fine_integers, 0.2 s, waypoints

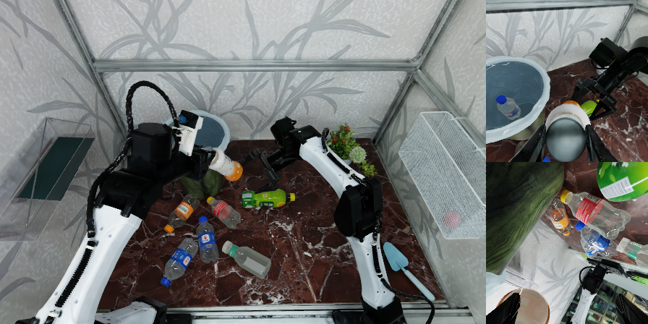R 389 31 198, -20 79 -58, -65 -55 -53, 90. L 332 150 395, 76 -48 -45, -48 -87 12, 39. Camera -109 60 886, 64 -1 -77, -1 -100 0
38934,3133,19806,-21470,6923,6235,9025,33212,15038,39462,23481,-5187,13988,3870

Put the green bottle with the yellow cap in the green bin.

39534,2079,15896,-23082,1914,3558,9102,34991,15610,43267,23066,-3986,13259,0
